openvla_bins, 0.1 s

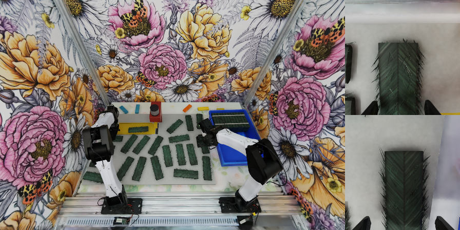R 205 181 941, -3 36 93, 99 -8 7, 69. L -408 145 973, -34 60 72, 0 -77 64, 52. Camera 885, 0 -65 -76

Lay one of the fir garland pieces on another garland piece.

128 130 130 127 128 128 193 128 131 130 127 128 127 146
